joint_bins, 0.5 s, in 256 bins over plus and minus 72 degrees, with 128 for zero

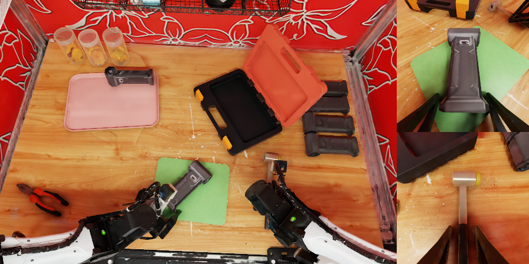R joints 46 60 15 -20 32 45, 198 -225 16, 62 -10 -78, -14 -99 2, 41. L joints -66 70 9 17 -16 -14, 151 71 17, 53 -53 -66, -71 -71 0, 84. Camera -2 -4 852, 41 -1 -91, 0 -100 2

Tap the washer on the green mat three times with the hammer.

128 128 128 128 128 128 108 128 128 128 128 128 128 228
